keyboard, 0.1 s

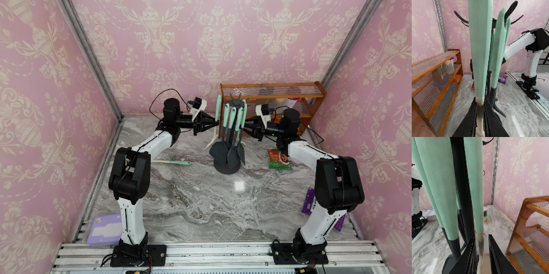R 152 586 549, -98 1 22, 22 1 98, 23. L 45 569 546, 100 0 -3, -3 -2 -100, 11. Camera 857, 1 77 63, 100 -1 0

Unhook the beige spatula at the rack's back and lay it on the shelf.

R> x18 L> x11
